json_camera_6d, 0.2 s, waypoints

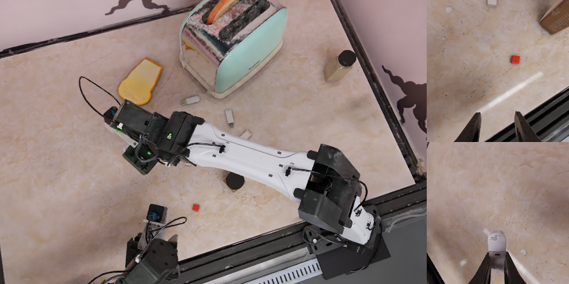R -182 34 654, -55 25 80, 50 -67 55, 16. L -109 220 624, 19 -18 97, 97 18 -16, 37. Camera 750, 1 -22 -97
{"right": {"position": [-0.182, 0.034, 0.654], "rotation": [-0.673, -0.698, -0.243, 0.496, -0.670, 0.552], "gripper": 0.016}, "left": {"position": [-0.109, 0.220, 0.624], "rotation": [0.142, -0.968, -0.205, 0.971, 0.176, -0.160], "gripper": 0.037}}

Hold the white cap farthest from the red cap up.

{"right": {"position": [-0.168, 0.069, 0.683], "rotation": [-0.520, -0.850, 0.089, 0.802, -0.449, 0.393], "gripper": 0.000}, "left": {"position": [-0.124, 0.226, 0.623], "rotation": [0.200, -0.962, -0.189, 0.974, 0.216, -0.068], "gripper": 0.038}}
